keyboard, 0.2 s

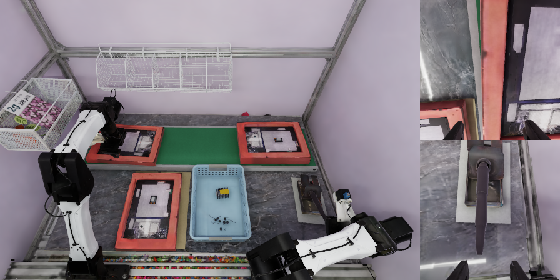R 409 725 242, 12 83 55, 99 -10 -7, 35. L -376 744 547, -9 99 8, 5 -7 100, 56. Camera 873, 1 78 63, 100 -1 0

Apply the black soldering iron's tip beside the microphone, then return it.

R> w1
